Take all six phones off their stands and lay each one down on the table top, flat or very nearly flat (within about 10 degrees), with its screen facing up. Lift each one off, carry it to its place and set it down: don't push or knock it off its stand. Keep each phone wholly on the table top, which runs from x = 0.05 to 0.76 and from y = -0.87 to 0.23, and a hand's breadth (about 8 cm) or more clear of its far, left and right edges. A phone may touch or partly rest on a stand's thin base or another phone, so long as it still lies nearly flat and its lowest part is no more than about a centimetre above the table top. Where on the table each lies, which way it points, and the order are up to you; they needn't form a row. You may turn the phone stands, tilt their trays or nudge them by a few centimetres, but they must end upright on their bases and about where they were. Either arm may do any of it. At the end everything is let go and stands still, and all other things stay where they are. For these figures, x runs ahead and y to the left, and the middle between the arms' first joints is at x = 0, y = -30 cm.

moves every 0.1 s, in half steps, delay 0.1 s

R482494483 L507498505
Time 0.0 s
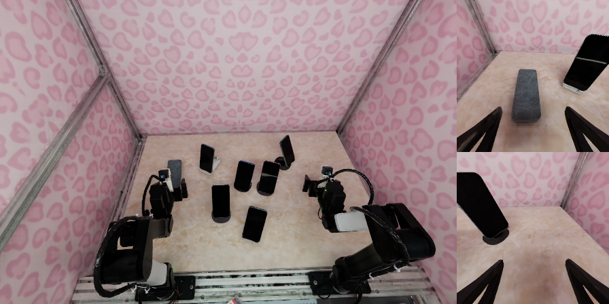C550 R599694376512530595599495489091 L438694370497533594600494505090

R467490467 L512496508500504500500
R436472435497502501500 L520492515502508501500
R421456416495506502500 L530488523502514501500
R412442400488514504500 L539482533504520501500
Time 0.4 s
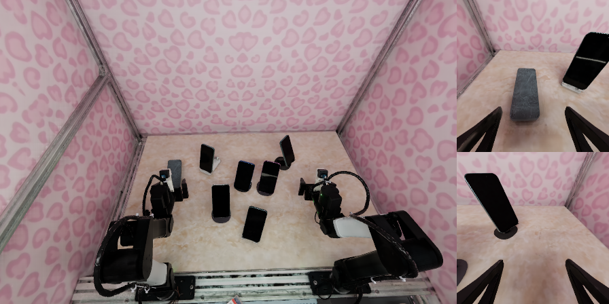C550 R587688369506529596600495495091 L440694371499534594600494504090

R422450390477522505500 L546478537506526502500
R431460389465530503500 L554480540508534503500
R439458390460536499500 L560482540508540503500
R446464386460538494500 L564480541508544503500
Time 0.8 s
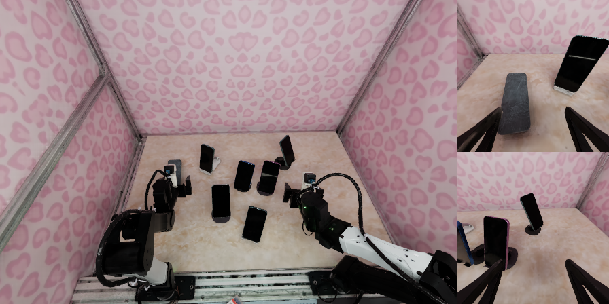C550 R564674354501536593600503498091 L445693376510534594599493492090

R452466382461540491500 L568474543509548503500
R447476378463538489500 L570472541511548504500
R437472377467538491500 L572478538509548503500
R427482375472536495500 L569482532507544505500
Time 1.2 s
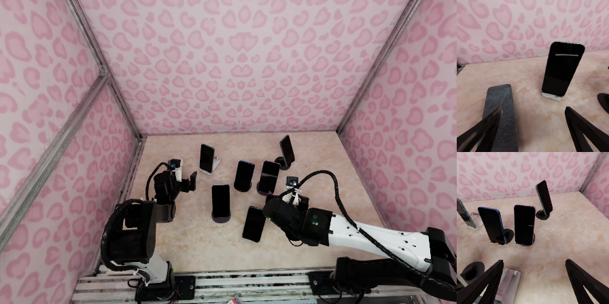C550 R545669338507554584599503490091 L453691383528530591596495472090

R426494379477536494500 L566482529507542505500
R440520392479534495500 L559482525505536504500
R449538408481530493500 L552484522506530502500
R470538433487524494500 L543488515504522501500
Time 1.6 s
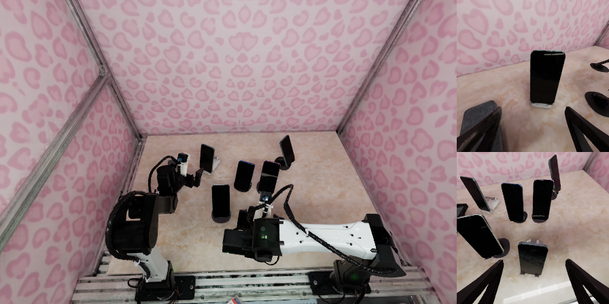C550 R525672320514564575598503479091 L461689388542529586590496457090

R477532450491518495500 L536492512502516501500
R501514473496514492500 L527492507502512501500
R513498488498510493500 L519492507504510501500
R520490496501506490500 L511492506504508501500
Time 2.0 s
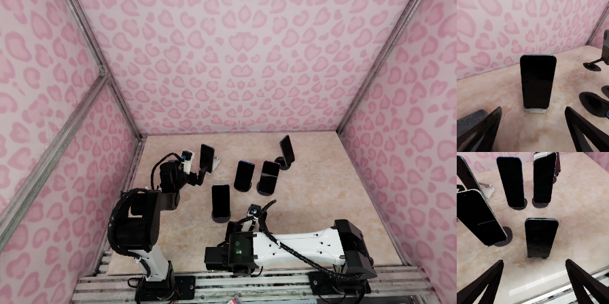C550 R519677314518568571596504472091 L464688389546529584588496453090

R522488499501502490500 L511494506504506501500
R520488498502502488500 L509492505504506501500
R517488500502500488500 L509490505504506501500
R515490499501500490500 L509492505
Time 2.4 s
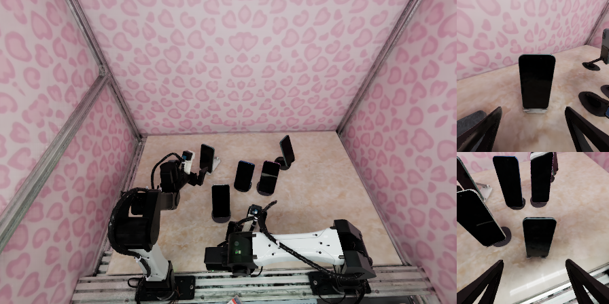C550 R520676314519568571596503471091 L465688390547528583587496452090

R513494500503500491500 L506496502
R509498499503500492500 L504500499
R504500499
hold
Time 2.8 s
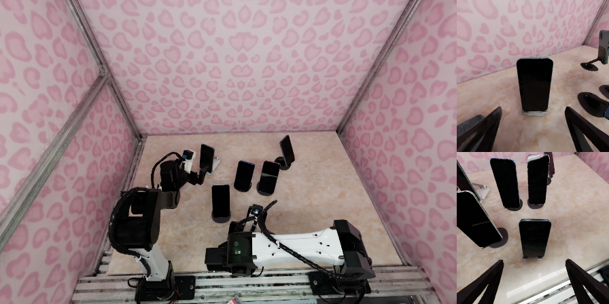C550 R522676313522567571596499471091 L466688390549528583587497450090

R499498504
R499498504
R499498504
R497498503
hold
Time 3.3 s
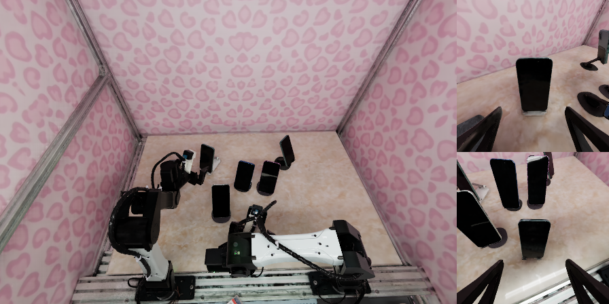C550 R522676313522567571596499471091 L466688390549528583586497450090

hold
hold
hold
R495508515504498506500 L499494515504494499500
R491518531507496509500 L499492527506488500500
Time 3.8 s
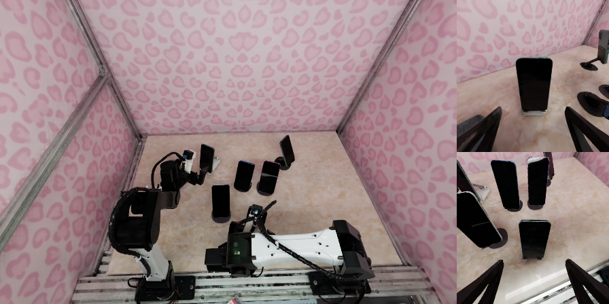C550 R522676314522566572596500471091 L466688390549528583586497450090

R498536544510498508500 L508496539507488498500
R507544553510500508500 L513502547505486498500
R511540555507500509500 L515506548505488498500
R511534553505500510500 L514506545503490497500
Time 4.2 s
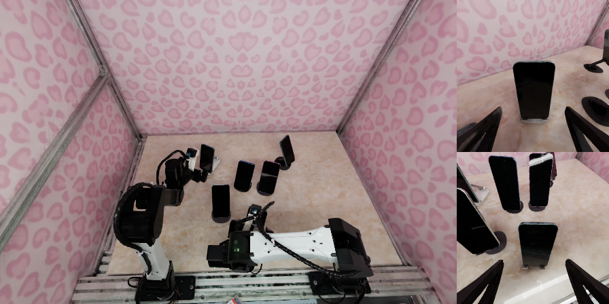C550 R523684320523563574596499471091 L470689396547528584588498452090

R508522545504498512500 L510506544503492497500
R505516542502498511500 L508506543503492497500
R507512536503498510500 L510506539503494497500
R508510532502500507500 L511506536503494497500
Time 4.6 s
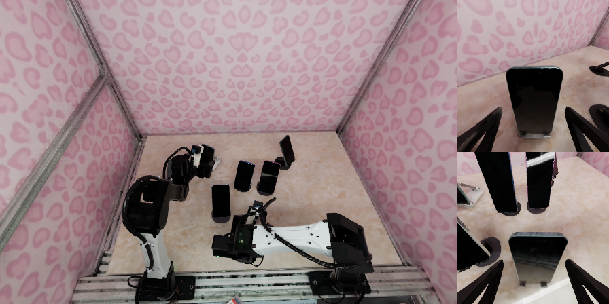C550 R525689326523563575596501470091 L473691402546527584588498453090

R507502522502500505493 L504502525503494497493
R504494514502498507493 L499498515503494497493
R502492507502498507500 L493496508503494497500
R504492506 L493494508503494497500
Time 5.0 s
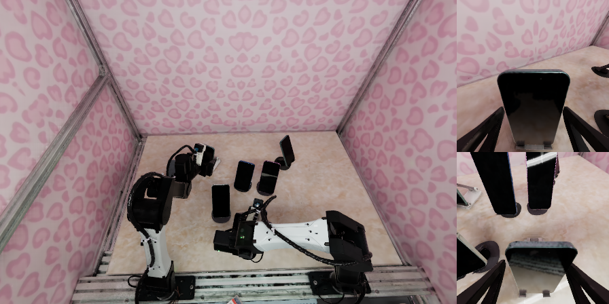C550 R526691328522563575596501471084 L474692404546527585588498453084

R504490506 L494496506
R507490505 L494496506
R505490504501500504476 L494496504503496499476
R503494503499500502476 L497500503500498500476
